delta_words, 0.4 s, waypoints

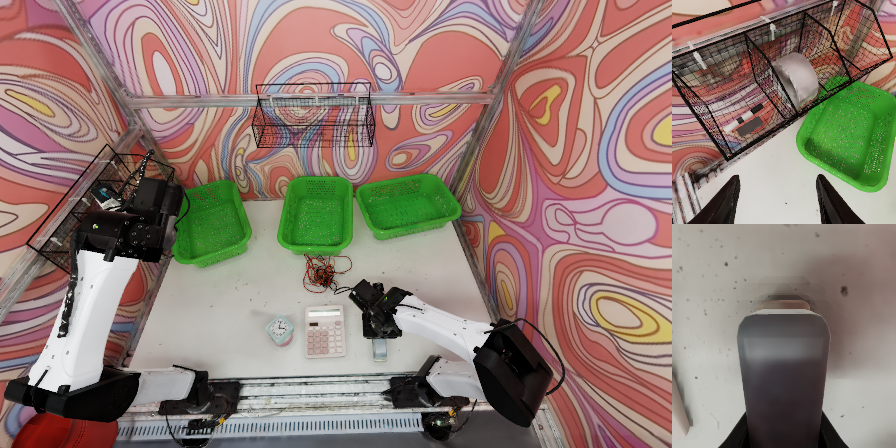R 115 834 280, 2 99 15, 100 -2 1, 34. L -449 487 380, -70 54 47, 56 1 83, 54. Camera 881, -1 77 64, 100 1 0

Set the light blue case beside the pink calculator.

R left 4 down 7 away 4 tipaway 1 ccw 1 tipleft 1 close 13 L right 0 close 1
